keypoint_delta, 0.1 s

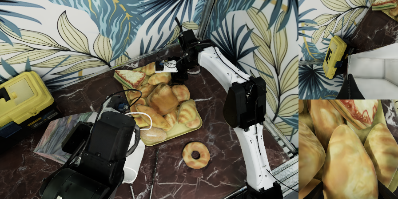R 78 720 483, -50 86 8, -12 -16 98, 71. L -161 440 153, -48 57 67, 66 74 -16, 2. Camera 774, -1 89 46, 100 1 0

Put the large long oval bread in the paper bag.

R496440488486495511495494502 L500500500497496501503503500
